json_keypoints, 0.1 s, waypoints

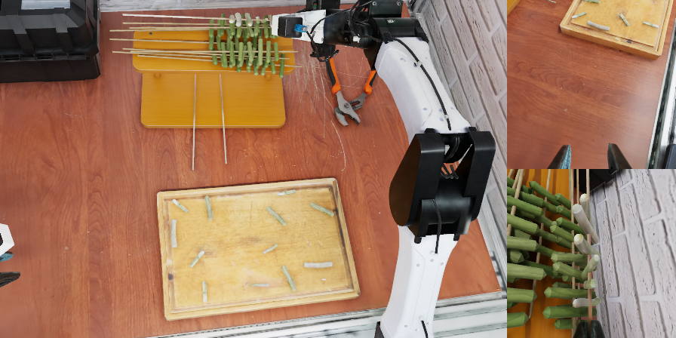R 583 -161 197, 49 72 -49, 71 -1 71, 1. L 157 267 164, 30 -64 -71, -90 -43 1, 27. Camera -4 -5 872, 40 -11 -91, -5 -99 10
{"right": {"points": [523.9, -247.7, 255.2, 575.6, -160.9, 189.5, 590.4, -161.1, 204.4]}, "left": {"points": [121.3, 343.8, 249.7, 135.7, 257.4, 164.4, 178.0, 277.5, 164.0]}}

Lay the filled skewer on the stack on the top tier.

{"right": {"points": [523.4, -249.1, 253.0, 574.7, -163.2, 186.1, 589.0, -163.2, 200.0]}, "left": {"points": [121.9, 343.3, 250.7, 136.1, 256.7, 165.5, 179.1, 277.2, 165.1]}}
